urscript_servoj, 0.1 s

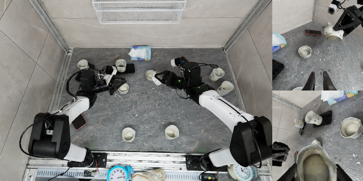R joints 19 96 61 1 -33 43, 409 -68 169, 48 75 -47, 14 -59 -80, 56. L joints -6 95 47 24 59 10, 386 127 170, 39 -89 -22, -88 -43 20, 15. Camera 23 36 842, 42 3 -91, 2 -100 -2
servoj([0.3377, 1.6757, 1.0706, 0.0097, -0.5795, 0.7584]) # right
rq_move(99) # right
servoj([-0.1023, 1.6601, 0.8143, 0.4181, 1.0225, 0.1758]) # left
rq_move(212) # left

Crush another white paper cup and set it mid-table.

servoj([0.3318, 1.7700, 1.2478, -0.2978, -0.4130, 0.4044]) # right
rq_move(110) # right
servoj([-0.0035, 1.6077, 0.9218, 0.0470, 0.8201, 0.2275]) # left
rq_move(156) # left
